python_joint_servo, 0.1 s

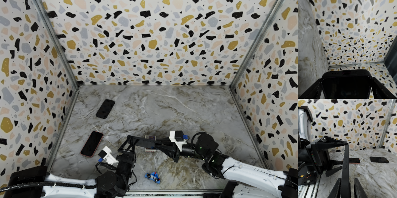R joints 49 64 24 39 -30 -1, 169 12 247, 22 98 -1, 98 -22 2, 21. L joints -81 55 6 62 -69 -76, 181 127 229, 98 -20 9, -9 1 100, 74. Camera -138 62 889, 65 -1 -76, 0 -100 1
right.servo_j([0.850, 1.121, 0.419, 0.681, -0.518, -0.011])
right.gripper.move(0.021)
left.servo_j([-1.416, 0.955, 0.106, 1.089, -1.210, -1.334])
left.gripper.move(0.074)

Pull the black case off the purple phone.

right.servo_j([0.873, 1.183, 0.458, 0.704, -0.505, -0.004])
right.gripper.move(0.022)
left.servo_j([-1.416, 0.955, 0.105, 1.089, -1.210, -1.332])
left.gripper.move(0.064)
